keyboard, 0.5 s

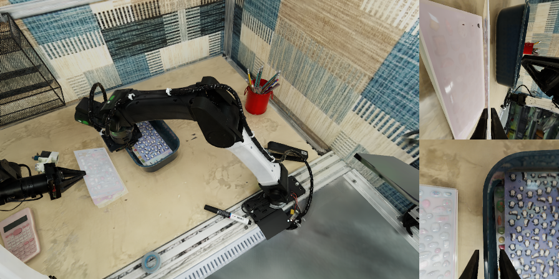R -281 613 427, -24 92 31, 81 2 59, 25. L -406 640 324, 76 41 50, 34 -91 22, 5. Camera 701, 0 81 58, 100 0 0

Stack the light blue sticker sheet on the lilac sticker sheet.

R> f9 w2 q1 x1 L> a5 f1 s3 x5
